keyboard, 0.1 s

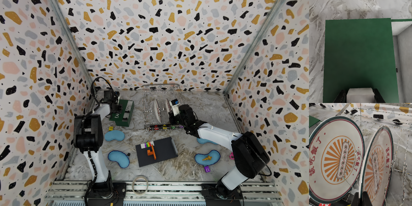R 113 714 515, -44 51 74, 88 7 47, 5. L -251 790 605, 8 82 57, 99 -1 -12, 32. Camera 870, 1 77 64, 100 -2 0

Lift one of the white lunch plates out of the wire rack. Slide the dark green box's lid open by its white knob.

R> a1 r7 s1 x5 L> a11 w1 x1
